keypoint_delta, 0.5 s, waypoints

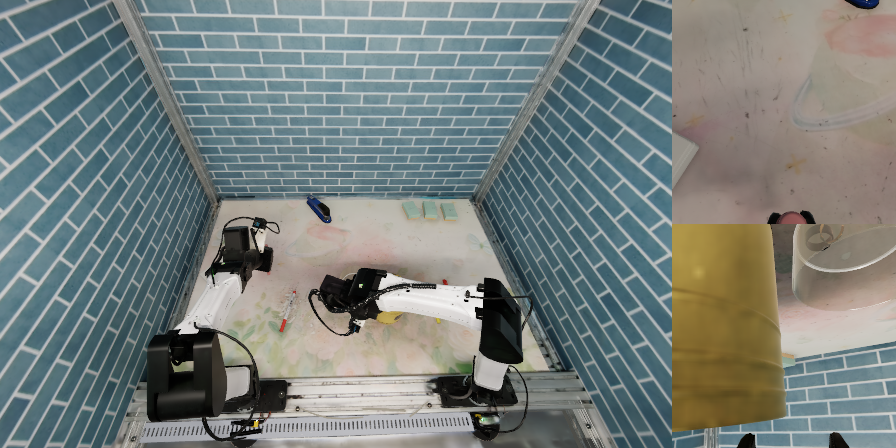R 115 716 372, 28 70 66, -90 -5 43, 33. L -208 723 485, 16 68 72, 98 0 -22, 10. Camera 876, 1 77 64, 100 -1 0

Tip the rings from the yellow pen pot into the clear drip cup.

R587399534399576376440552427 L500500500491500502510501498
